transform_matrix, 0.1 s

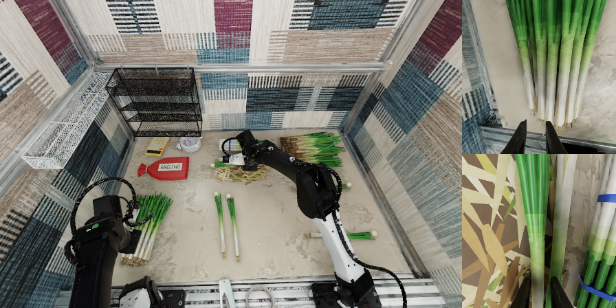R 523 -33 29, 46 10 -88, 89 -4 46, 22. L 162 394 109, 19 25 -95, -12 -95 -28, 21. Camera -45 51 798, 63 -1 -78, -4 -100 -1
right matrix: -0.008 0.888 0.459 0.523 0.994 -0.042 0.098 -0.033 0.107 0.457 -0.883 0.029; gripper: 0.022
left matrix: 0.974 -0.125 0.187 0.162 -0.170 -0.953 0.252 0.394 0.147 -0.277 -0.950 0.109; gripper: 0.021

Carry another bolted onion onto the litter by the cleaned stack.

right matrix: -0.006 0.897 0.443 0.508 0.994 -0.041 0.097 -0.041 0.105 0.441 -0.891 0.064
left matrix: 0.975 -0.126 0.186 0.162 -0.171 -0.953 0.252 0.394 0.145 -0.277 -0.950 0.109; gripper: 0.022
